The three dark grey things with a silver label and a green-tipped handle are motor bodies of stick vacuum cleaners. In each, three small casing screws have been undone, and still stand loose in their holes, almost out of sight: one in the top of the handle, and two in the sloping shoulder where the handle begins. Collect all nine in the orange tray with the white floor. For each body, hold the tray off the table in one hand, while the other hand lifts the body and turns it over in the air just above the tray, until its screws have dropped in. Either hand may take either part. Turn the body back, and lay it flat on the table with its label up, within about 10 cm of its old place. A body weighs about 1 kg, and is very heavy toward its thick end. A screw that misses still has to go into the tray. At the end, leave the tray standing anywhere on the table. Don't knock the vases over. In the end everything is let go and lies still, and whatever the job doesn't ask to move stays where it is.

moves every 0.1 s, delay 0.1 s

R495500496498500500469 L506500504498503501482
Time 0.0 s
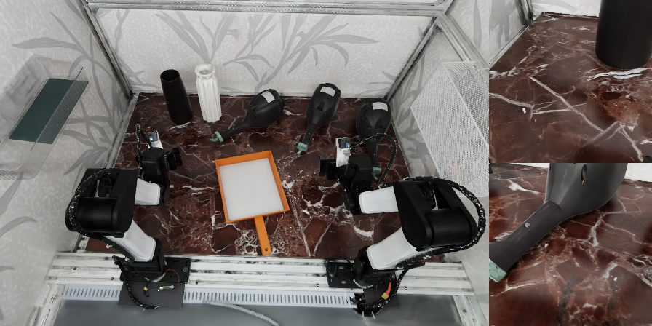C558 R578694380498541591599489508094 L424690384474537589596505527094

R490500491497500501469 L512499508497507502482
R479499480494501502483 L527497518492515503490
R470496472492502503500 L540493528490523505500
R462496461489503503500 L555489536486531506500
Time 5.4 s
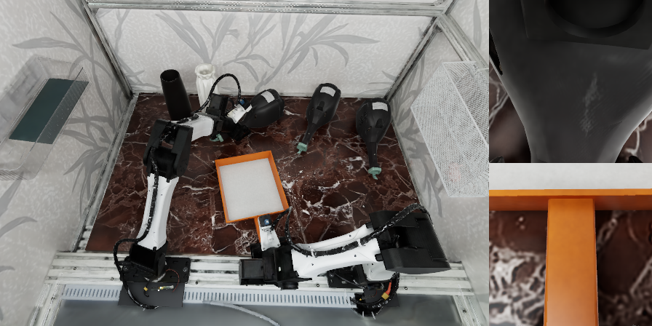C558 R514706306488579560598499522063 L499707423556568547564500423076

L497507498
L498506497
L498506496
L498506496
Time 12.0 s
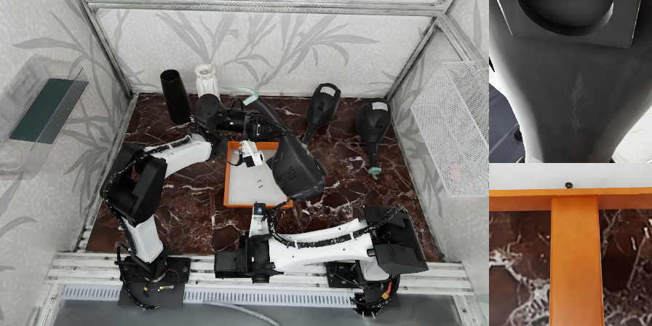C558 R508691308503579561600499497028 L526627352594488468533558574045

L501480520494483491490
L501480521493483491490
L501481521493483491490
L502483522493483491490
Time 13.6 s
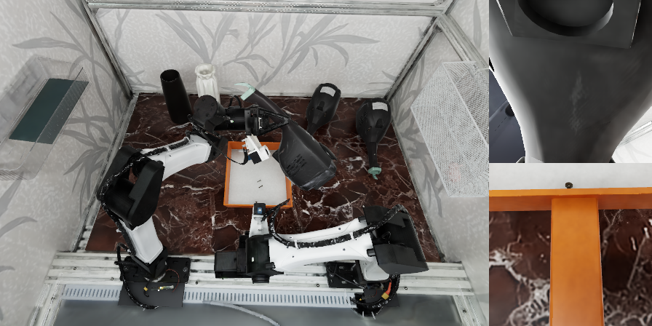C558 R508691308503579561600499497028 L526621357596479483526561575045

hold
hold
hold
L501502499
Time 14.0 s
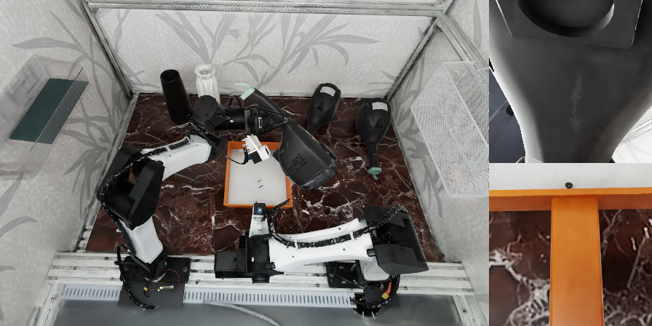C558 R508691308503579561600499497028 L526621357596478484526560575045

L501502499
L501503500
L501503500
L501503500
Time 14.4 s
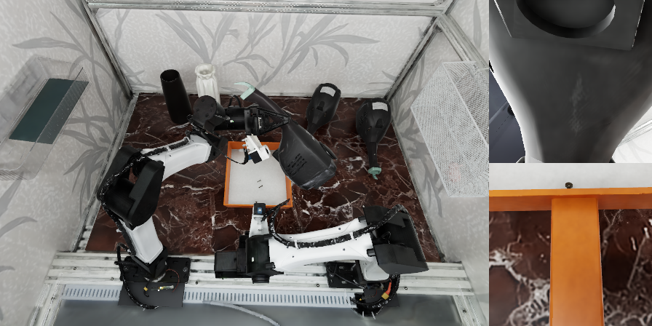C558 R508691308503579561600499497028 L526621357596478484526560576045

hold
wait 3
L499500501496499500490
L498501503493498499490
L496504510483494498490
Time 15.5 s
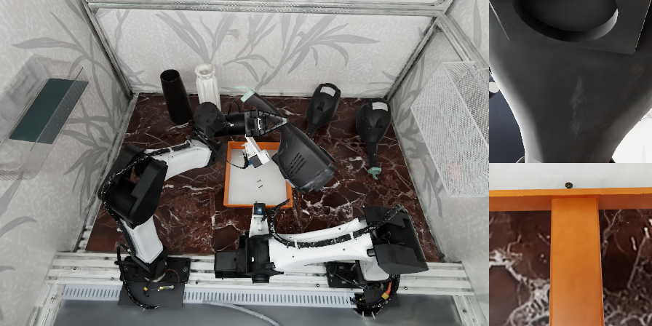C558 R508691308503579561600499497028 L526628361597477496521580557045

L481504536455484496490
L479502536455485497490
L477500534455487497490
L478500531455489497490
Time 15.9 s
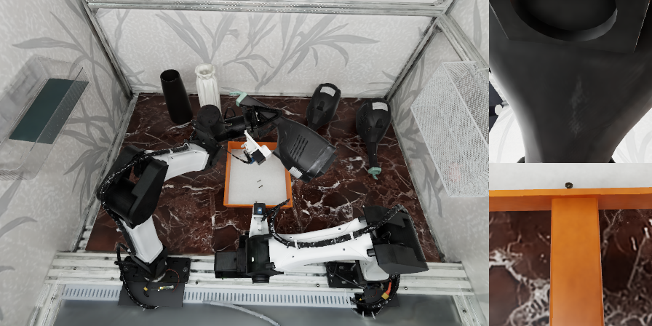C558 R508691308503579561600499497028 L523636372597483520512596525045

L481500527456492496490
L484497526457494494490
L487488526459495492490
L489481528462496488490
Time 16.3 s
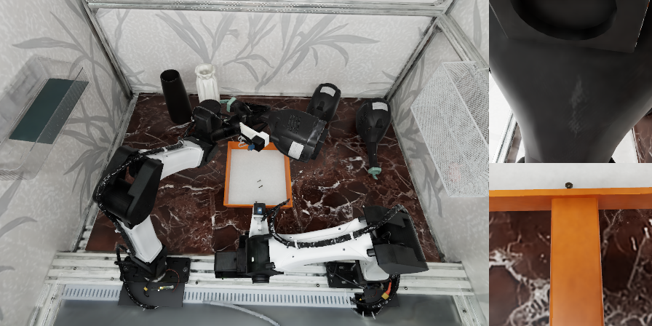C558 R508691308503579561600499497028 L517648385590504543506597478045

L492480529463497486490
L494488531463497484490
L496495531462497484490
R500503499 L497498531463495482490
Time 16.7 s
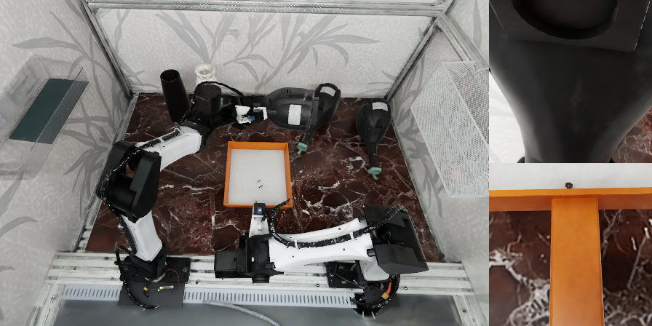C558 R508691308503579561600499497028 L511654401579524556520577439045

R500506499 L499496532465494481490
R500515500 L499491533469492479490
R500522500 L501485535473491477490
R499528499 L501484536478489476490
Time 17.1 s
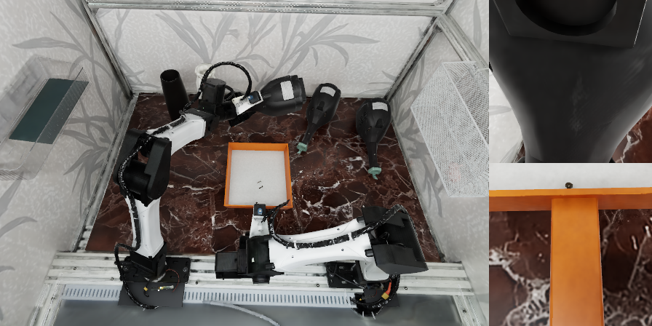C558 R509695308503579561600498497028 L504670415565547560543543420045

R497530499 L503485537482488476490
R495526499 L507488532489489477490
R494523499 L512490528494491479490
R494516499 L518487519502498481490
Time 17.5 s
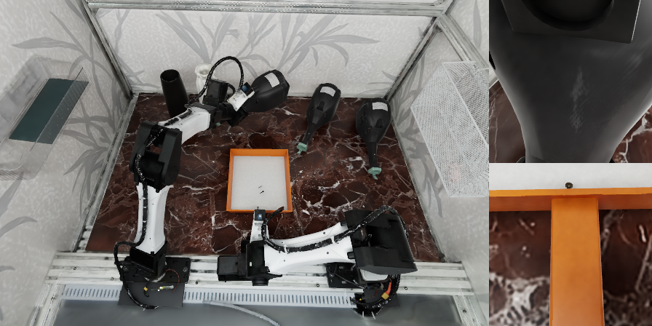C558 R510704308505579561600496497028 L497688424548564560569515429045

R495511499 L524481517509505482490
R496506500 L529472514514510484490
R497503500 L531467512517514484490
R499502499 L530471507514515486490
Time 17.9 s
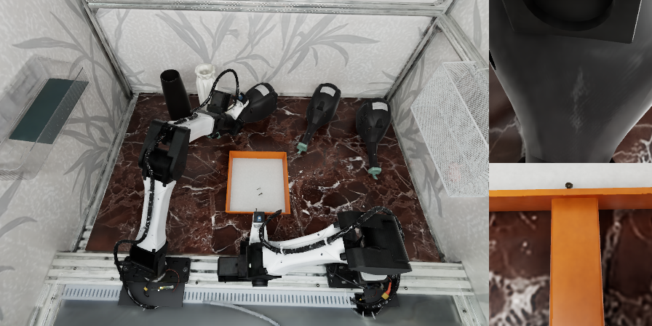C558 R508706308503579561600499497028 L494702423540572556577507437045

R500502499 L528481503510516488490
R500502500 L525494496505516490490
R500502500 L521512488499515493490
L522511488499515493490
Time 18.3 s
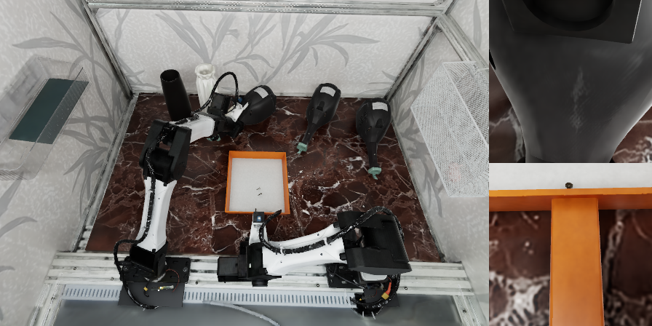C558 R508706308503579561600499497028 L494704423540573556578506437045

L522510488499515493490
L521509487499515493490
L520509487499515493490
L520509487499515493490
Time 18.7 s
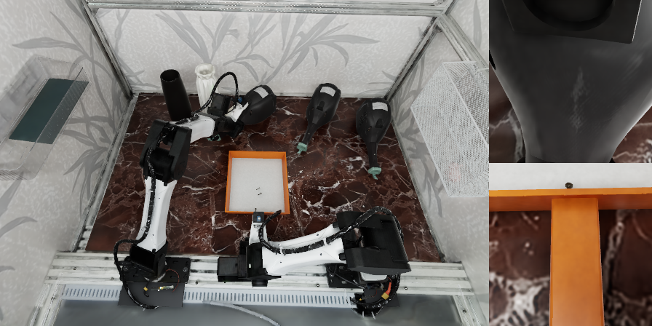C558 R508706308503579562600499497028 L494705423540572556578506437045

L520509487499515493490
L520508486499515493490
L519507485498514494490
L517506485496513494490
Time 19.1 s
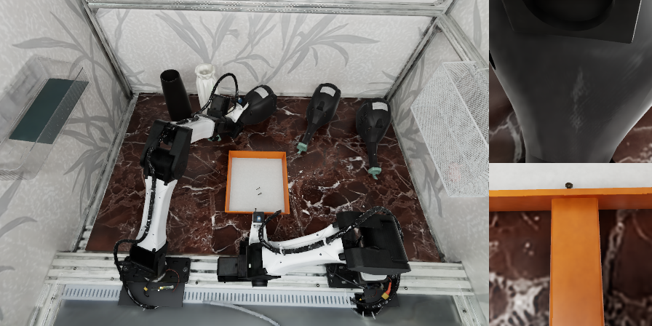C558 R508706308503579562600499497028 L494705424542570558577507436045

L517504485495512494490
L517504484495511494490
L516503485495509495490
L514503486495508495490
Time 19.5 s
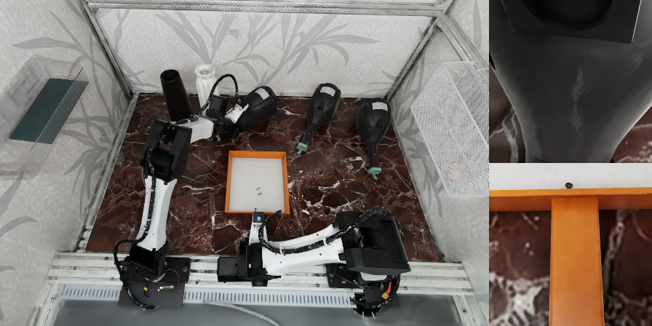C558 R508706308503579562600499497028 L495706423546569555573506432045

L511502488495506496490
L509502491496504497490
L506501493497502499490
L504501496
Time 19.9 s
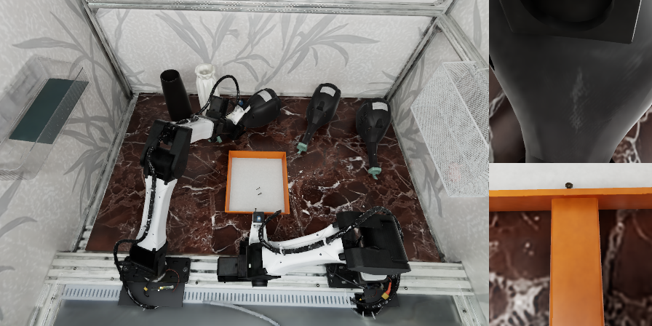C558 R508706308503579562600499497028 L498707421551569551570501428045

L501500498
hold
hold
hold
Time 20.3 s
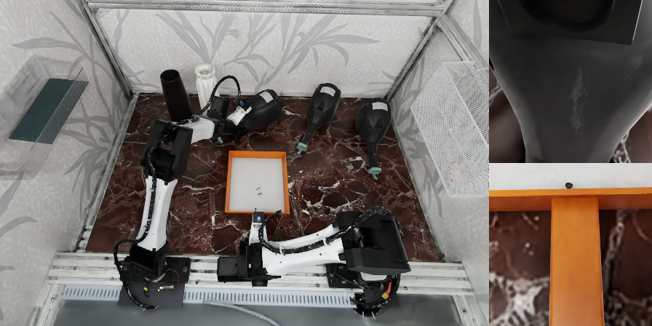C558 R508706308503579562600499497028 L498707420552569550569500428045

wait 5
R501493499500500500540 L496492502500497502540
R501485499500500500540 L493485504501496503540
R504465503499501500540 L490474494496495504540
R504445506499501502510 L483466486492493506508
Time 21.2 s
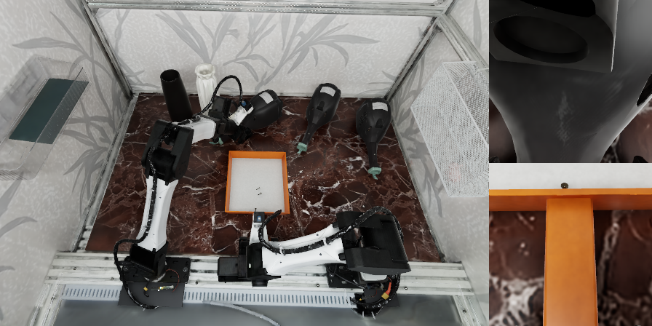C558 R509706308505578562600496497068 L500706419553570548568500427084

R517437525496504505505 L476464461485487506500
R534439542493506507500 L472468438480482507500
R551456555492508506500 L469486414474477509500
R557473557492507505500 L466506400470474511500
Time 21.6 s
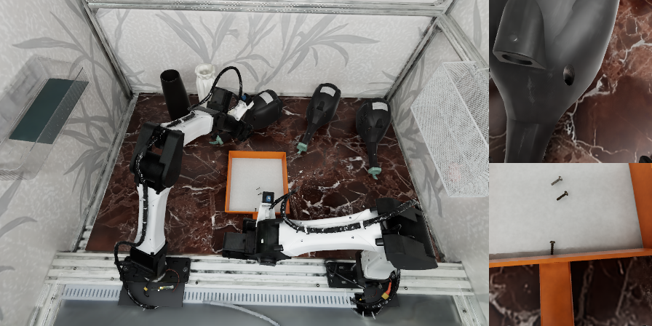C558 R515689319505580559599503488075 L500691407550575543572493431089

R553487555493505504500 L465514402473471512500
R545491555495503506500 L465512406477469512500
R535492560498502508500 L468505413484468512500
R529491564501502509500 L472500419489468512500
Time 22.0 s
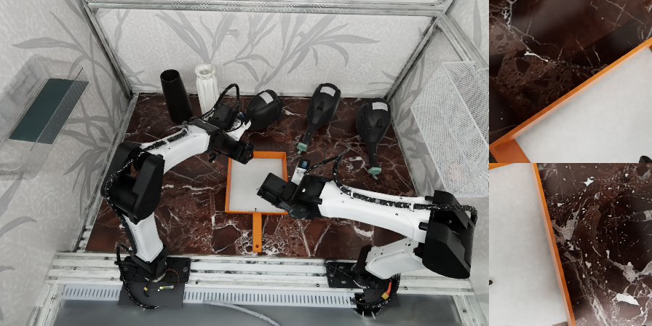C558 R541686341515585551595501470075 L497687372538587531584481449089

R521490572504501507500 L476502424493469513500
R516489578506501504500 L477507428495469515500
R507488587508501501500 L480512433498469517500
R501484594511501500500 L482514438501470518500
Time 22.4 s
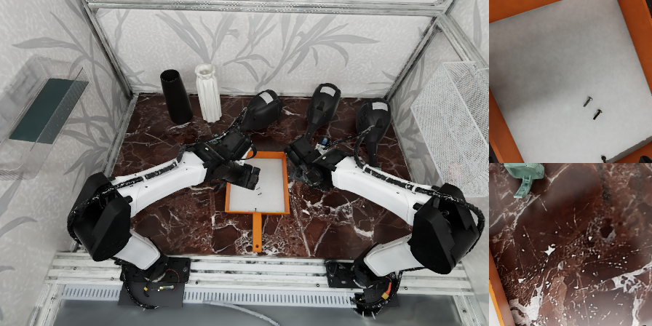C558 R555688362522586547592498460075 L501682344530590532591482464089

R499481595514502499500 L485514446506471518500
R501481594515503497500 L487513452510471518500
R503480584515503496500 L489511458515472516500
R504479574515503495500 L494508464518473515500
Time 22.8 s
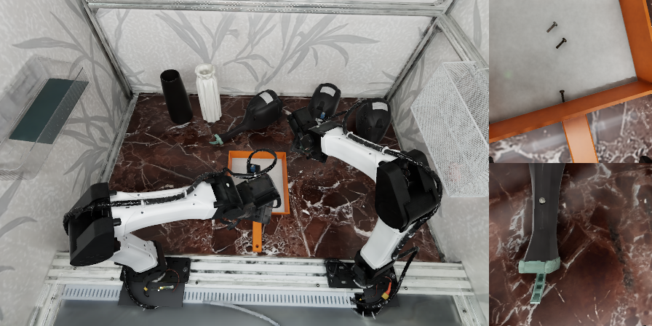C558 R557689386528583549589496455075 L506683323520591535596489474089

R502478555514502497500 L495505476520475511500
R500477542513501498500 L495503485521477509500
R498478528511500500500 L488502498520481508500
R496478521510500501500 L486501506518484508500
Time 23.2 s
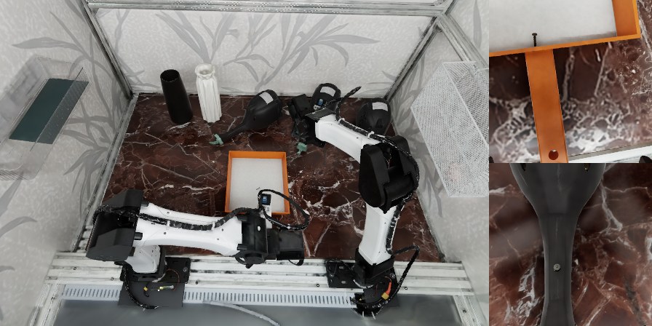C558 R560690400534578552588493453075 L514685304512588545599493487089

R495479517509500502500 L481500516516488508500
R495479516509500502500 L480500520515491509500
R495480515509500502500 L479501522513493510500
R495481514509500502500 L480501521513495510500
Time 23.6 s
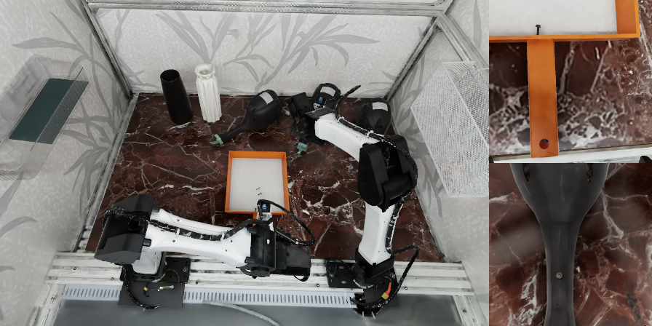C558 R560689401534578553588493453075 L514685303510587548599492494089

R495483512508500502500 L480502521512496511500
R496486509506500502500 L481502521512496511500
R497490505504500501500 L482501519511497510500
R498493502 L486499515509498507500
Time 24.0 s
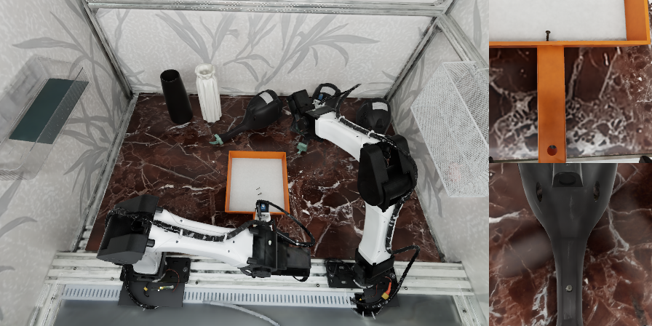C558 R560686404534575557588497453075 L512686304506585552600496495089

R499496500 L490497512507499504500
R499497499 L493498509505499503500
R500497499 L495500506503499502500
R500497499 L497501503
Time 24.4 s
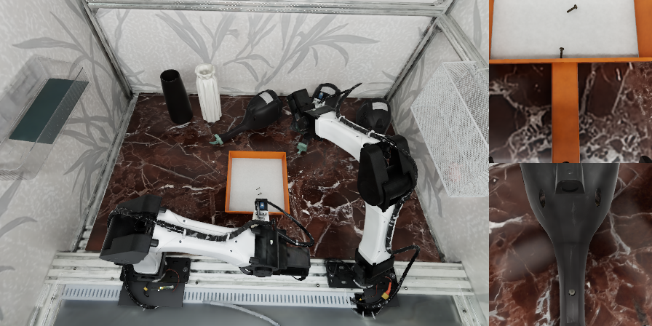C558 R559685405534574558588497452075 L510685308502582558600500497089

R500497499 L498502501
R500497499 L499503499
R500497499 L499503499
R500497499 L500502499
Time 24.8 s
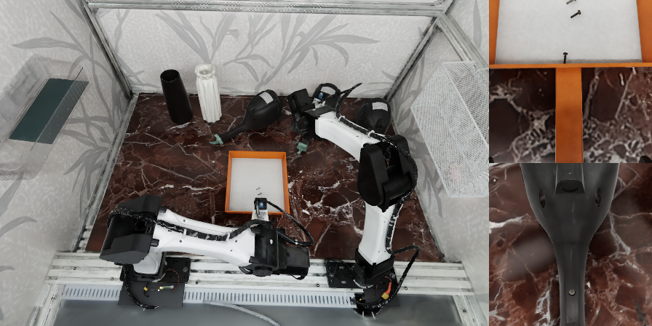C558 R559685405534574558588497452075 L509685308501581558600501497089

R500498499
R500498499
R501498499
hold
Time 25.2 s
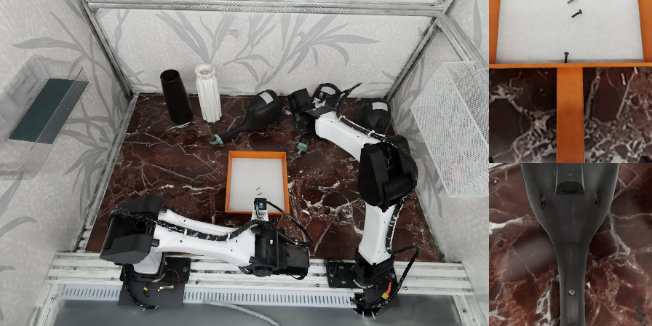C558 R559684405534574559588498452075 L509685308501581558600501497089

hold
R500502499
R500502499
R500502499
R503505504 L501505499500500500471
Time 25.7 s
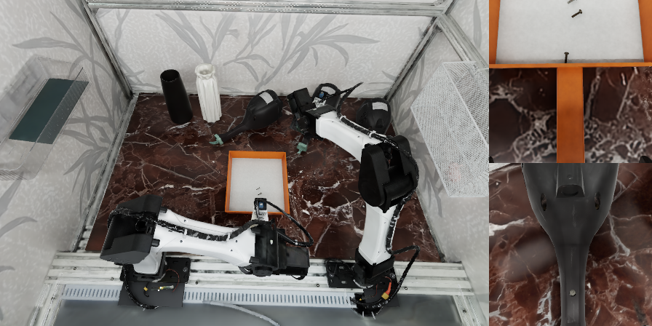C558 R559684405533574559588498452075 L509685308501581558600501497089

R505508508500499500500 L500510500501500500471
R509518520502499499500 L500523501502500499484
R514528530503499499500 L501533502503499499500
R515543536503498498500 L504537502503499498500
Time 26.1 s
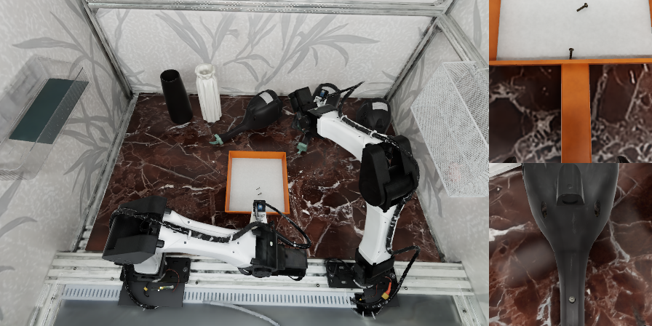C558 R561683407534572561588499453075 L507690308499581559600504497061

R514557537502498497500 L508536503503500496500
R509561531501497498500 L509528503503500494500
R505560525501497499500 L510522503503500494500
R502552516501497500500 L511513503503500494500
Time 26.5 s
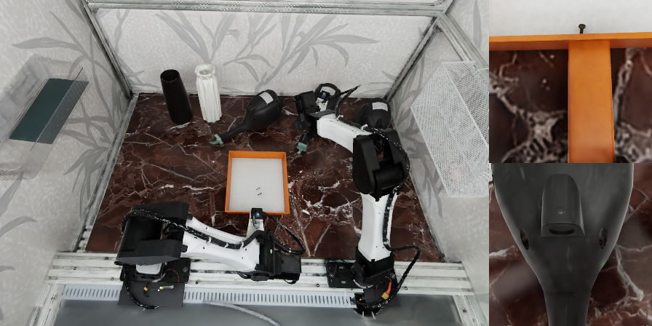C558 R567697417536569563588497452075 L506703308497581559600505498061

R500548511501497501500 L510509502503500495500
R498540506 L508503502503500496500
R498536504 L506500502503500497500
R498529502 L505498502503501498500
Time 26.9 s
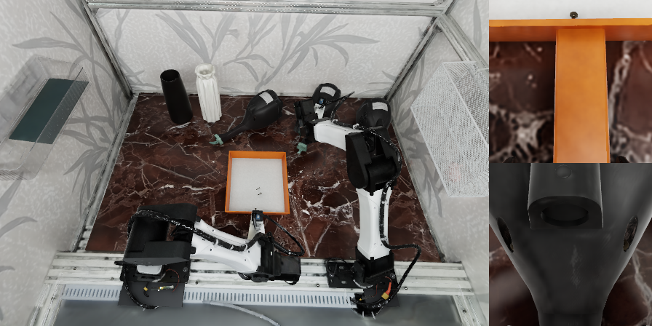C558 R568703420536567565588498453075 L508706308498581559600503499061

R499527500498498502500 L504498502503501498500
R499526499497499501500 L503498502502501498500
R500527497496499501500 L502498502
R500527497496499501500 L502498501
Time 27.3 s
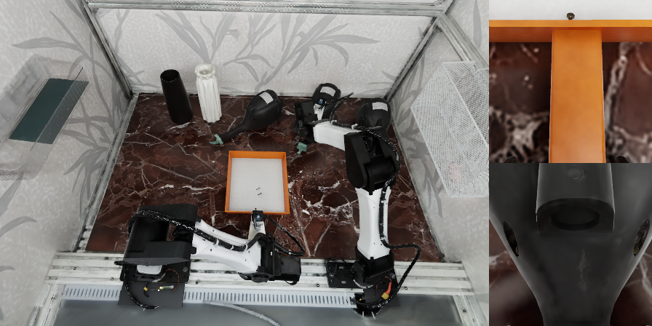C558 R567704421536566566589499453075 L508706309499580560600502499061

R500527497496499501500 L502497501
R500524497496499501500 L502497501
R500516497497499501500 L501498500
R500505500
